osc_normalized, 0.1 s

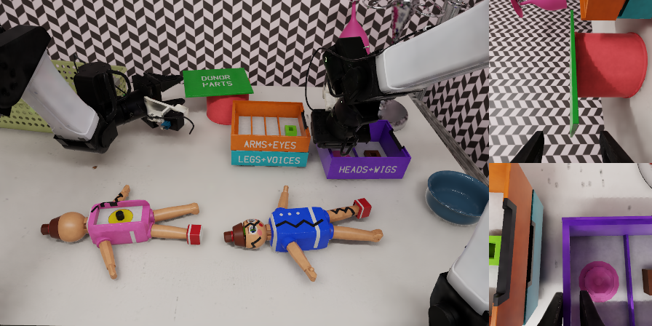R 402 -230 57, 51 -1 -86, 0 -100 1, 17. L 544 87 94, 64 -76 -2, -2 0 -100, 50. Camera -157 -24 480, 76 -5 -65, -4 -100 3

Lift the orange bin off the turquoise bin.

[-0.014, -0.003, 0.013, -0.004, 0.021, -0.004, 0.64, -0.018, 0.021, 0.012, -0.005, 0.000, 0.004, -0.05]
